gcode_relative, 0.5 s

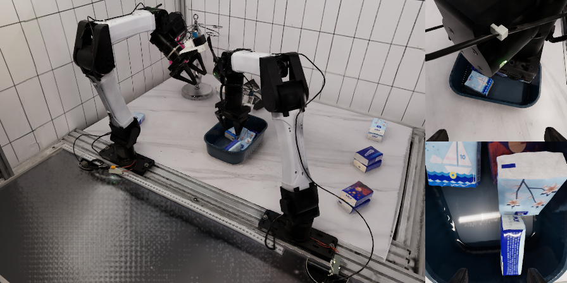R 223 18 103, -2 0 -100, -18 -98 0, 48. L 248 165 249, 13 -75 -65, -99 -17 0, 82. Camera -589 -391 718, 69 41 -59, 52 -86 1

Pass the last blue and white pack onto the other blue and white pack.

T1 G91 G1 X0.6 Y-0.2 Z-0.2 A-0.1 B0.3 C0.0 S47.7
T2 G91 G1 X0.0 Y0.0 Z0.0 A0.0 B0.0 C0.0 S82.8
